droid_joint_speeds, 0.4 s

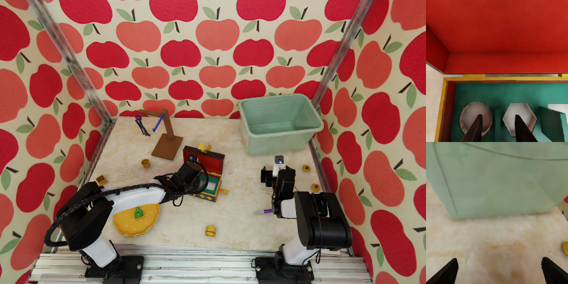R joints -2 93 19 50 4 -6, 380 -329 78, 91 -11 -40, -6 -99 13, 93. L joints -46 99 56 -11 -19 -24, 329 40 74, 61 -18 -77, -27 -96 0, 35. Camera -87 -64 885, 61 2 -79, 1 -100 -1

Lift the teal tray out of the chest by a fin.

[0.00, 0.00, 0.00, 0.00, 0.00, 0.00, 0.00, 0.00, 0.00, 0.00, 0.00, 0.00, 0.00, 0.68]
